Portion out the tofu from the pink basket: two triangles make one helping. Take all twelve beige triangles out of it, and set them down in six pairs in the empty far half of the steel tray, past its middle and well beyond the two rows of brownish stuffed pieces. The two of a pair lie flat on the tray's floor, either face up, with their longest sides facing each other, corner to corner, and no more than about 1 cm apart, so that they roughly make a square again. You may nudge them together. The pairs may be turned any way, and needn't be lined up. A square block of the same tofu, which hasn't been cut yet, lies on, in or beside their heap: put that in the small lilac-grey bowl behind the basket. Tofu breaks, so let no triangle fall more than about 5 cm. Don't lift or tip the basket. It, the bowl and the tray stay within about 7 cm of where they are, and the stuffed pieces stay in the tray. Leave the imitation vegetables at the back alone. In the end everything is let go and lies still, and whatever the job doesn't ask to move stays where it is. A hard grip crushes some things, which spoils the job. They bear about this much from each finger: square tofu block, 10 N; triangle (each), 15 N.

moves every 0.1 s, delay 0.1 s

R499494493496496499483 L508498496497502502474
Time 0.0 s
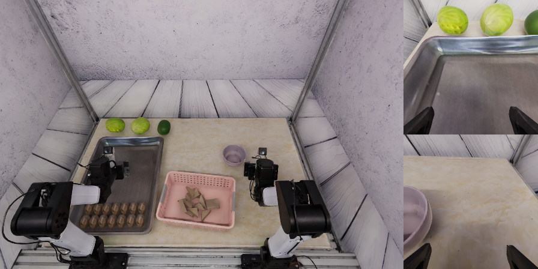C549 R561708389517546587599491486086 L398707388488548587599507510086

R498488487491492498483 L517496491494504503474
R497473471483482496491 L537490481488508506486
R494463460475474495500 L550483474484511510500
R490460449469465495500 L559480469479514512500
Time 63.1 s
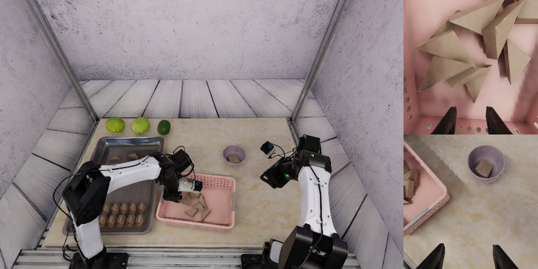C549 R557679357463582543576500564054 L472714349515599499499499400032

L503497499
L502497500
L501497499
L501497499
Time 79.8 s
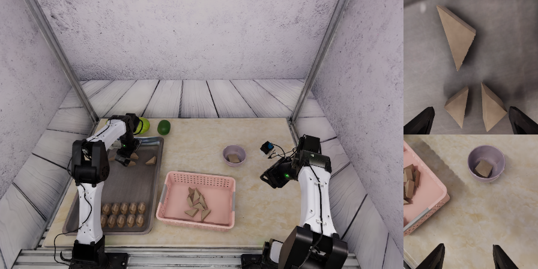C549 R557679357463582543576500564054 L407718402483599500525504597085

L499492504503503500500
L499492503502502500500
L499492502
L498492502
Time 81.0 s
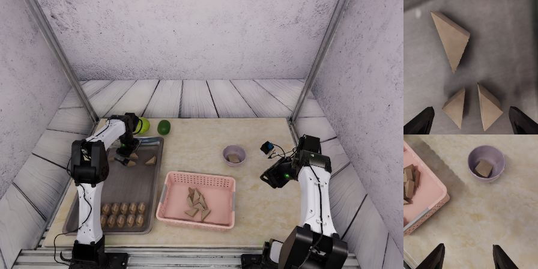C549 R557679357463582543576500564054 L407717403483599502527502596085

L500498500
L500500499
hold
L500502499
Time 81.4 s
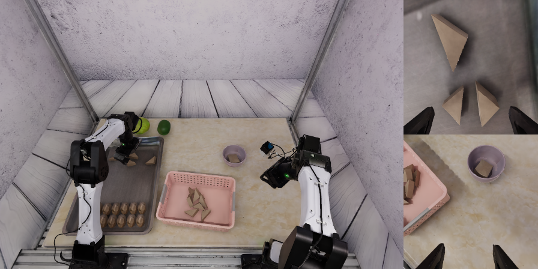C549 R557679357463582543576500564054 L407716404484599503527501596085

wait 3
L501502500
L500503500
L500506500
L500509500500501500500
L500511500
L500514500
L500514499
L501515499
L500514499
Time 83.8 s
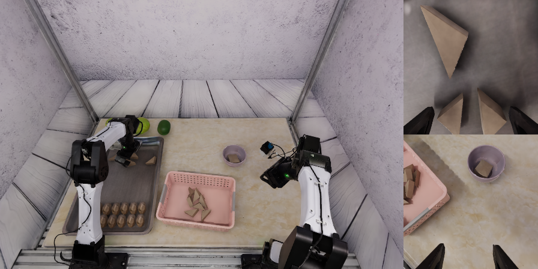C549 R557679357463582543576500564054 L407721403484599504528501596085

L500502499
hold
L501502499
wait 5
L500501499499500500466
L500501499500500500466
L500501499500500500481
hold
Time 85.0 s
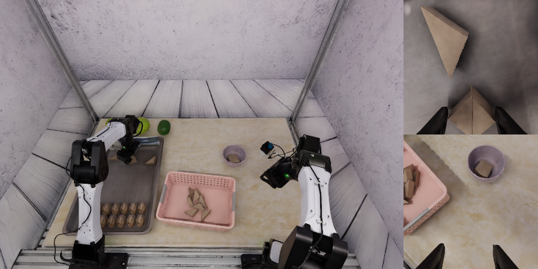C549 R557679357463582543576500564054 L406721403483599504528501596052

hold
hold
L500500500500500500517
L500500500500500500517
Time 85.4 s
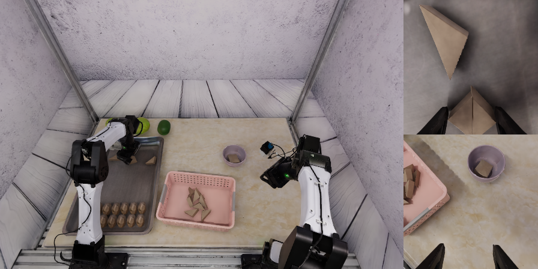C549 R557679357463582543576500564054 L406721403483599504528501596055

L500499501500500500509
hold
hold
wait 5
L500496501
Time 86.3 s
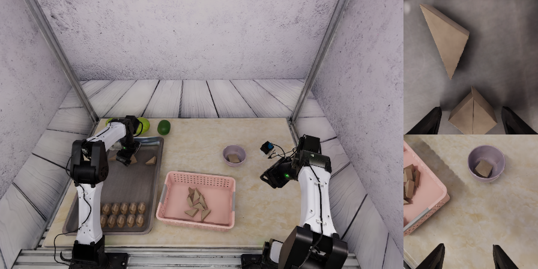C549 R557679357463582543576500564054 L406721403483599504528501596068

L500493500
L500484499
L500477499
L505471494498506500500
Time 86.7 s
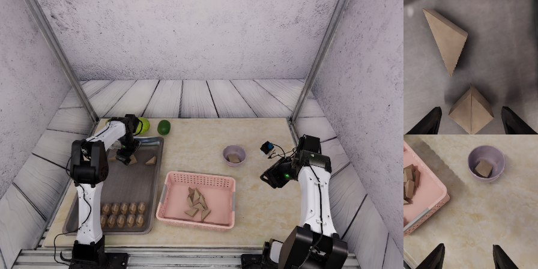C549 R557679357463582543576500564054 L407719404483599504528501596068

L511469487497513499500
L522472474495526498500
L534470467494537497500
L543468461495545496500
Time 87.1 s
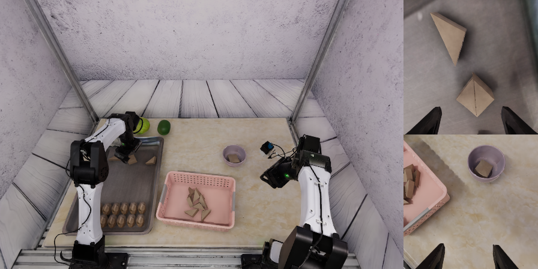C549 R557679357463582543576500564054 L409714400484599502541505591068

L546470461495549494500
L545475459494551494500
L543478460494551494500
L543480460495552494466
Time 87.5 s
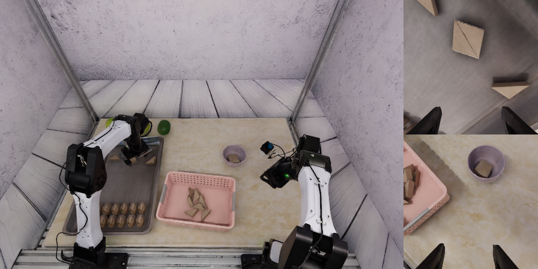C549 R557679357463582543576500564054 L423706389488599502578508562068

L543479459496552493466
L543479459497552493482
L543478459497552492500
L543482459498552492500
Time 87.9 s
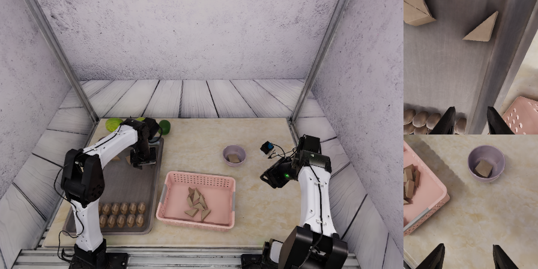C549 R557679357463582543576500564054 L437702377493600501599507514035

L543486458498552492500
L543490457499552493500
L544492458500552492500
L545493459501551491500
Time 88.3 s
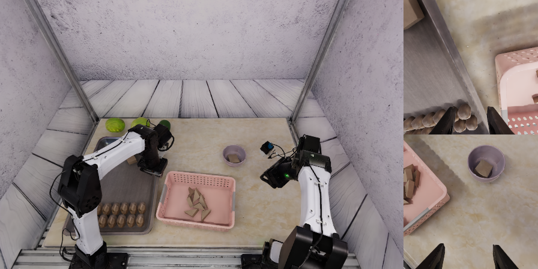C549 R557679357463582543576500564054 L452699362498600500590502457035

L545493461502551490500
L546495463503551489500
L546497464504551489500
L543507466504551489500
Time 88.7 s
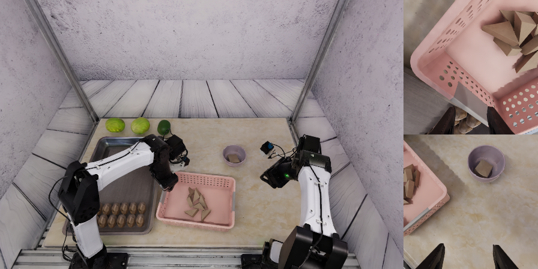C549 R557679357463582543576500564054 L463699351502600499562498421035

L540516469505551488500
L536525474505549488500
L535529478506548487500
L532525484506538487500
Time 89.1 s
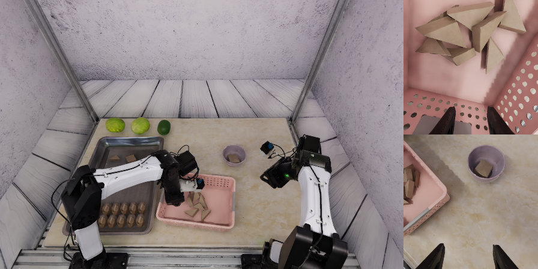C549 R557679357463582543576500564054 L472707340505600498516497401035

L529522489505528488500
L522515494503517490500
L517511497501509492500
L512508497499505493500
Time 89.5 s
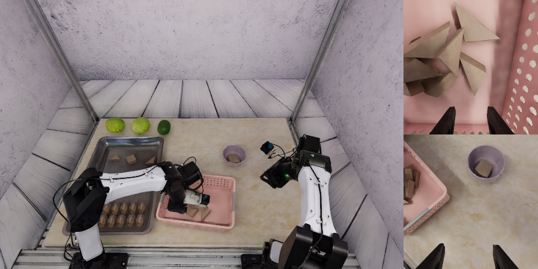C549 R557679357463582543576500564054 L478713337510599500489501401035

L509506496498503495500
L507505495498502496500
L506504495498502496500
L506504495498502496500
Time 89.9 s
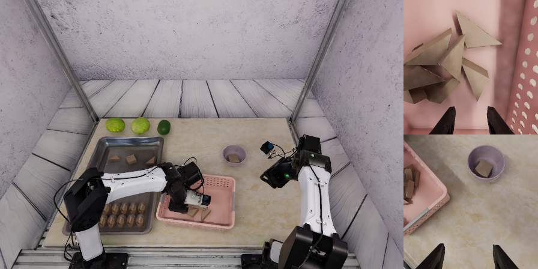C549 R557679357463582543576500564054 L479714338512599501487503401035

L505504494497502496500
L504503495498501497500
L504501496
L503500498
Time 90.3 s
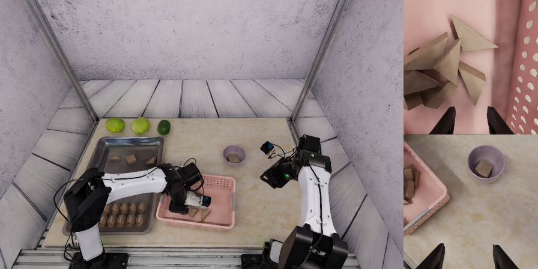C549 R557679357463582543576500564054 L480715336514599499486501401035

hold
hold
hold
hold
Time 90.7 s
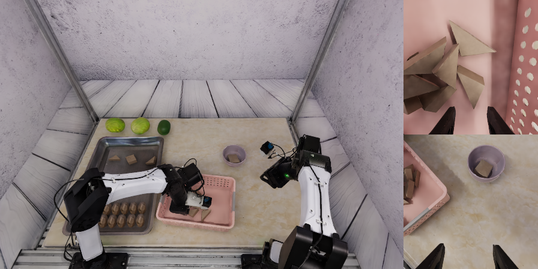C549 R557679357463582543576500564054 L481715336516599499485501401035

L499501500
L500503500
L502507499
L504510499
L503514499
L502516499
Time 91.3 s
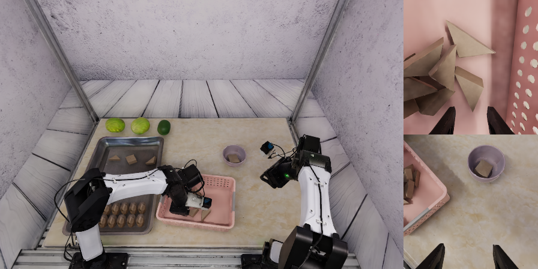C549 R557679357463582543576500564054 L481717335516599499485501401034

L501514500
L502510501
L503506502
L502504501
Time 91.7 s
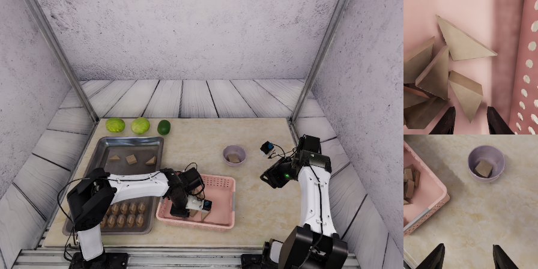C549 R557679357463582543576500564054 L481720335515599499485501401035

L501503501
L500503500
L500503500
L500503500
L500503500
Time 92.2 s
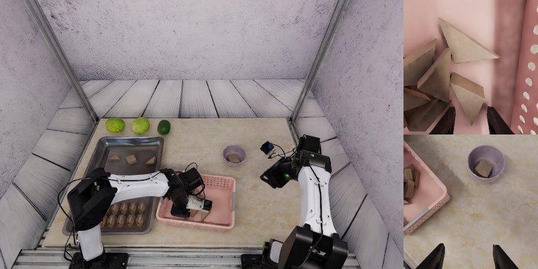C549 R557679357463582543576500564054 L481720335516599499485501401035

L499502500
hold
hold
hold
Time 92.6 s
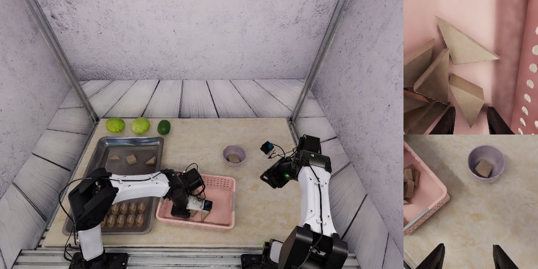C549 R557679357463582543576500564054 L481721335516599499486501401034

L500500501500500500480
L500500501500500500480
L500500501500500500489
hold
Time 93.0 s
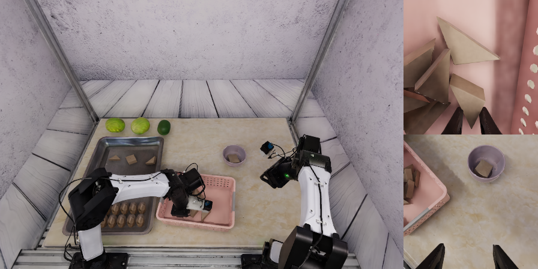C549 R557679357463582543576500564054 L481721335516599499486501401017

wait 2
L500496500
L500492500501500499500
L500480500503500495500
L501468501506500490500
L501462501508500488500
L504460502509500486500
L507471504507500489500
